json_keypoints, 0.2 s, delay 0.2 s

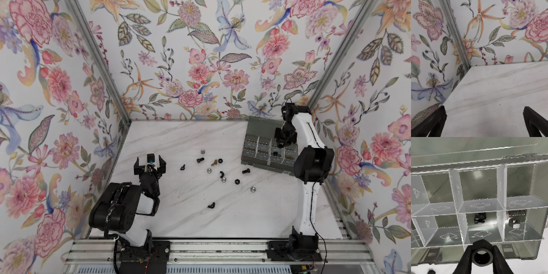R 465 -337 118, 4 -3 -100, -35 -94 1, 24. L 361 329 143, 96 29 -5, 27 -94 -23, 95. Camera -126 57 890, 64 0 -77, 0 -100 0
{"right": {"points": [460.5, -333.6, 237.4, 473.0, -316.4, 117.3, 457.7, -357.3, 117.8]}, "left": {"points": [246.7, 294.7, 149.0, 377.1, 275.8, 130.5, 345.9, 383.0, 156.4]}}

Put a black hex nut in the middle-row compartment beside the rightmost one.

{"right": {"points": [459.3, -339.9, 191.2, 461.5, -331.4, 71.1, 455.9, -350.6, 71.3]}, "left": {"points": [246.8, 294.7, 149.2, 377.2, 275.8, 130.7, 346.0, 383.0, 156.5]}}
